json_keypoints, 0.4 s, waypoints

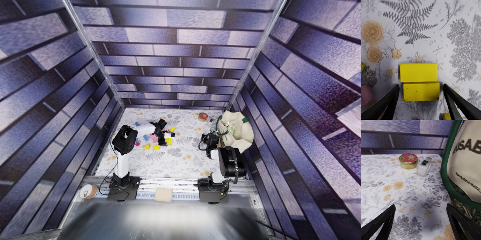R 369 -327 79, 89 -17 -43, -16 -98 7, 94. L 331 49 16, -2 -39 -92, -100 -1 2, 84. Camera -126 -69 894, 63 0 -78, 2 -100 2
{"right": {"points": [263.0, -306.7, 130.8, 378.4, -271.6, 75.3, 360.3, -383.4, 83.1]}, "left": {"points": [333.8, 95.4, 126.0, 279.6, 48.4, 16.7, 383.2, 49.0, 14.3]}}

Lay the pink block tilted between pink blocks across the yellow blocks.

{"right": {"points": [263.1, -306.6, 130.9, 378.5, -271.6, 75.4, 360.3, -383.4, 83.2]}, "left": {"points": [339.5, 93.6, 168.3, 286.6, 46.2, 58.4, 390.7, 48.9, 56.5]}}
